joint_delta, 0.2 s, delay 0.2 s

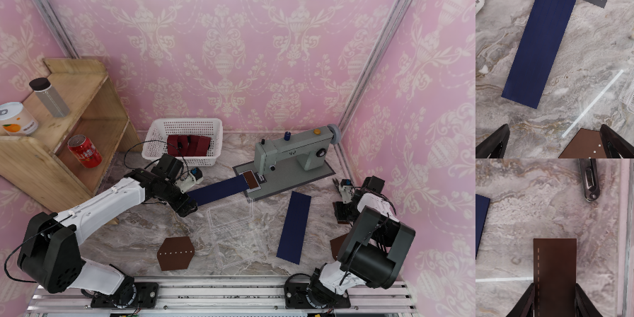R joints -34 87 47 -33 -9 -31, 262 -452 57, 33 -3 -94, -4 -100 2, 40. L joints -28 85 61 -44 9 19, 281 131 132, 26 -31 -91, -75 -66 1, 94. Camera -128 -55 867, 63 0 -77, 0 -100 0

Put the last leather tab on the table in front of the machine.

R478563496569464469495 L500500500500500500501
